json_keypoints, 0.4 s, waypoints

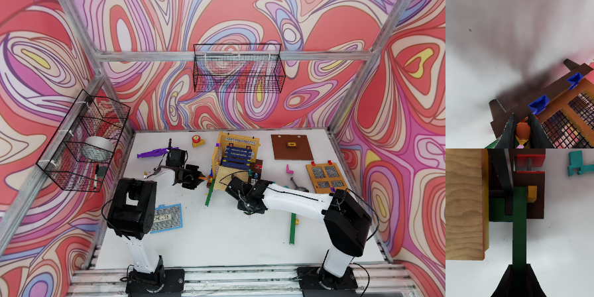R 260 -53 78, 38 -8 -92, -23 -97 -1, 14. L 397 154 60, 36 -54 -76, 83 -19 52, 12. Camera -119 63 905, 63 -1 -77, -2 -100 -1
{"right": {"points": [214.0, -43.9, 188.4, 263.4, -36.9, 78.0, 255.7, -69.7, 77.6]}, "left": {"points": [354.5, 218.8, 151.8, 410.4, 150.9, 68.6, 384.0, 157.1, 51.9]}}

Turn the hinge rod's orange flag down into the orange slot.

{"right": {"points": [210.3, -39.5, 190.5, 258.1, -39.6, 80.0, 253.5, -59.1, 79.8]}, "left": {"points": [346.0, 202.5, 158.2, 394.3, 124.8, 79.3, 370.5, 130.7, 64.1]}}
